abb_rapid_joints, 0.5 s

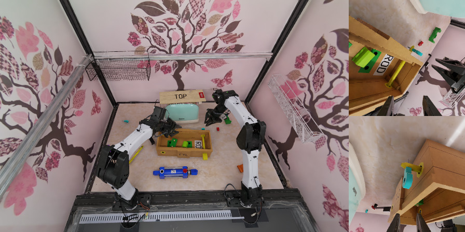R joints 12 128 126 -88 -26 85, 407 -145 152, -8 43 -90, -96 -27 -4, 20. L joints -25 94 72 -28 33 -77, 350 44 181, 27 -71 -65, 52 -46 72, 33. Camera -128 71 888, 64 -1 -77, -2 -100 -1
T_ROB_R: MoveAbsJ [12.2,127.9,125.8,-87.5,-25.8,85.3], vmax, fine, tool0;
T_ROB_R: g_MoveTo 20.4;
T_ROB_L: MoveAbsJ [-24.5,94.5,72.3,-28.0,32.5,-76.8], vmax, fine, tool0;
T_ROB_L: g_MoveTo 33.4;

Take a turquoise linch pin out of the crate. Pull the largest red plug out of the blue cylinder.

T_ROB_R: MoveAbsJ [9.2,130.7,124.9,-86.9,-29.8,93.5], vmax, fine, tool0;
T_ROB_R: g_MoveTo 21.0;
T_ROB_L: MoveAbsJ [-34.9,90.6,71.0,-42.7,21.8,-72.2], vmax, fine, tool0;
T_ROB_L: g_MoveTo 34.0;
